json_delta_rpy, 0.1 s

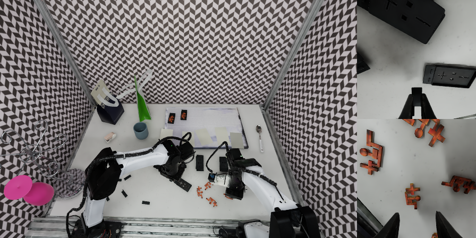R 179 -270 50, 0 -2 -100, 96 -27 0, 46. L 227 5 47, -1 2 -100, -41 -91 -1, 12. Camera -102 -61 881, 64 5 -77, 6 -100 -2

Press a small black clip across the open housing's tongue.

{"right": {"position": {"x": 0.2, "y": -0.7, "z": -0.1}, "grip": 0.48}, "left": {"position": {"x": 0.5, "y": -1.6, "z": -0.1}, "rotation": {"roll": 0.0, "pitch": -0.2, "yaw": -0.4}, "grip": 0.05}}
